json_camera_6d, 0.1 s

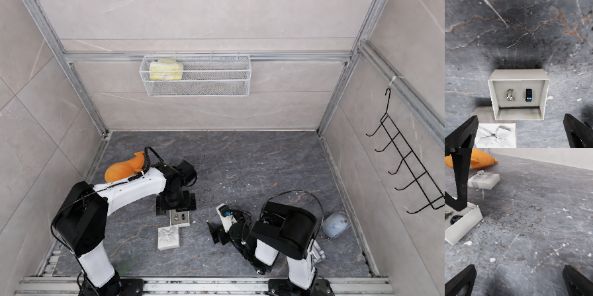R -10 272 881, -53 -33 78, 82 -43 38, 94. L -166 240 863, 0 66 75, 99 -12 10, 94. Camera 880, 0 -65 -76
{"right": {"position": [-0.010, 0.272, 0.881], "rotation": [-0.215, -0.839, -0.500, 0.819, -0.434, 0.376], "gripper": 0.094}, "left": {"position": [-0.166, 0.240, 0.863], "rotation": [-0.154, -0.742, 0.653, 0.988, -0.115, 0.102], "gripper": 0.094}}

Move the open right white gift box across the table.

{"right": {"position": [-0.010, 0.272, 0.881], "rotation": [-0.215, -0.839, -0.500, 0.820, -0.433, 0.375], "gripper": 0.095}, "left": {"position": [-0.166, 0.247, 0.871], "rotation": [-0.157, -0.743, 0.651, 0.988, -0.119, 0.102], "gripper": 0.095}}
